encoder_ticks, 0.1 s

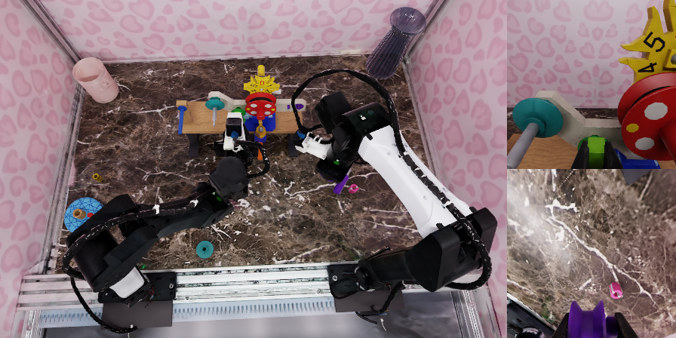R joints 21 90 79 -78 1 -33, 258 -208 153, 0 0 -100, 81 -58 0, 35. L joints -52 102 49 58 -51 3, 379 22 222, 100 -5 1, -5 -100 0, 12. Camera 5 -2 879, 34 -1 -94, -4 -100 0
2287,3067,2945,1163,2062,1668,35,1454,3214,2603,2703,1472,2086,12

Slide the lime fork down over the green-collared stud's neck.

2287,3067,2945,1163,2062,1668,21,1454,3214,2598,2703,1473,2085,0
